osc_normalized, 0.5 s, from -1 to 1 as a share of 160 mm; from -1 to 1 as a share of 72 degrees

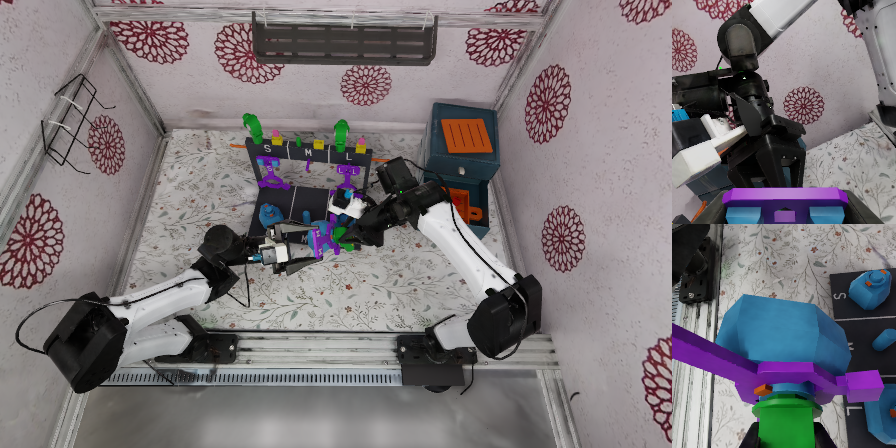R 225 -66 233, -3 73 -68, 98 -10 -16, 27. L 170 3 295, 7 -99 14, -83 -13 -55, 64. Camera -150 -33 972, 48 -1 -88, 0 -100 2

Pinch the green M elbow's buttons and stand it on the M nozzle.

[0.020, -0.079, 0.035, 0.004, 0.001, -0.013, 1.00, 0.000, 0.000, 0.000, 0.000, 0.000, 0.000, 0.52]
